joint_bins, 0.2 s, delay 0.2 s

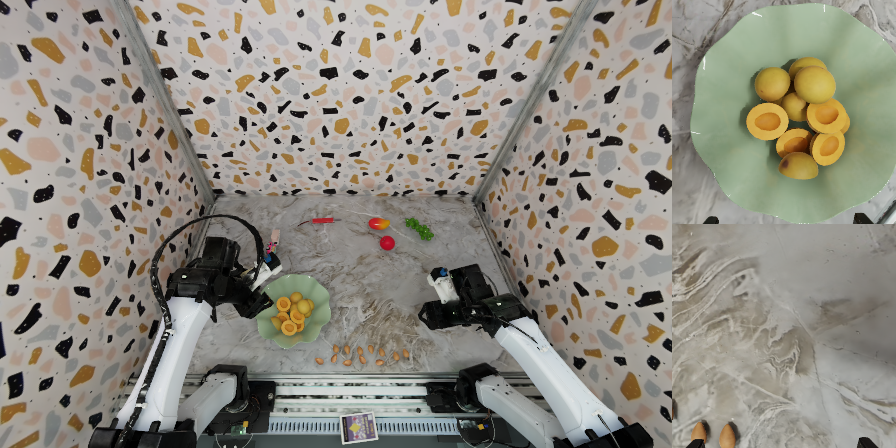R joints 16 51 42 -59 -11 5, 180 -223 121, 33 28 -90, 26 -95 -20, 65. L joints -4 57 62 -74 20 41, 193 236 203, 33 -37 -87, -75 -66 0, 58. Camera -137 54 876, 65 -1 -76, 0 -100 1

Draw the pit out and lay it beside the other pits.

128 128 128 128 128 127 181 128 128 128 128 128 128 161
